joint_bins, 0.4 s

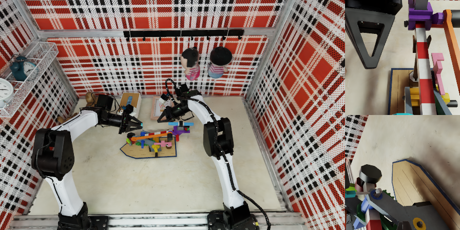R joints 20 139 127 -63 -57 -7, 442 -2 146, -13 84 -53, 49 -41 -77, 0. L joints -8 110 81 -37 64 64, 393 92 174, 4 -91 -41, -100 -4 0, 19. Camera -133 -64 879, 64 0 -77, -1 -100 -1

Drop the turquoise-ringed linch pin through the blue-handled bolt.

128 128 128 128 128 128 0 128 129 126 130 128 128 0
